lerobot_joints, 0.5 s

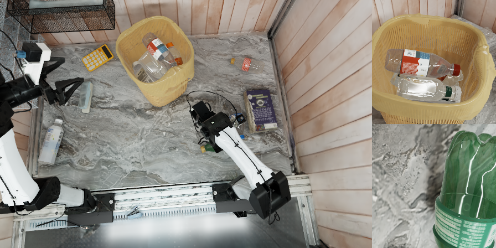R joints 28 80 64 -72 15 96, 224 -235 137, 14 -21 -97, -92 -38 -5, 91. L joints 1 98 140 -78 49 25, 350 187 488, 56 -73 -39, -78 -62 6, 80. Camera 21 -95 1075, 26 -2 -97, -8 -100 0
{"right_j1.pos": 28.4, "right_j2.pos": 79.6, "right_j3.pos": 63.6, "right_j4.pos": -72.5, "right_j5.pos": 15.4, "right_j6.pos": 96.4, "right_grip.pos": 96, "left_j1.pos": 1.1, "left_j2.pos": 97.6, "left_j3.pos": 139.9, "left_j4.pos": -78.1, "left_j5.pos": 48.6, "left_j6.pos": 24.7, "left_grip.pos": 85}

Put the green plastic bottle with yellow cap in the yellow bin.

{"right_j1.pos": 27.4, "right_j2.pos": 77.6, "right_j3.pos": 61.2, "right_j4.pos": -74.9, "right_j5.pos": 15.1, "right_j6.pos": 97.3, "right_grip.pos": 97, "left_j1.pos": 1.1, "left_j2.pos": 97.6, "left_j3.pos": 139.9, "left_j4.pos": -78.1, "left_j5.pos": 48.6, "left_j6.pos": 24.7, "left_grip.pos": 85}
